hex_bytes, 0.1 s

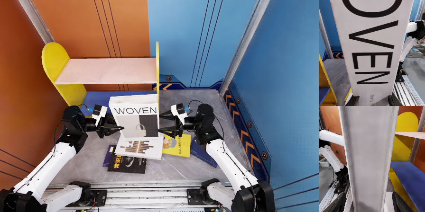R 6 534 354, -100 0 2, 2 0 100, 70. L -161 533 347, 100 1 2, 2 -2 -100, 31. Camera 873, 0 77 64, 100 0 0

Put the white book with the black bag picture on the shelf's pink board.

7AF81D7E87DE7F18B441F85E7E07CC86C80E75FDF2
